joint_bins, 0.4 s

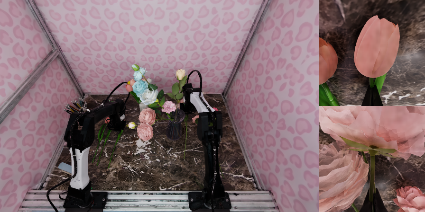R joints 7 137 122 -64 3 5, 509 -241 54, 18 0 -98, 4 -100 0, 4. L joints -14 125 94 -61 -1 -5, 387 207 16, -6 2 -100, -16 -99 -1, 1. Camera -125 -67 885, 65 1 -76, 0 -100 -1

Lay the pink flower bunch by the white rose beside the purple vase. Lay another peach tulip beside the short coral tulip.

128 127 129 122 128 125 79 131 124 131 121 133 124 79
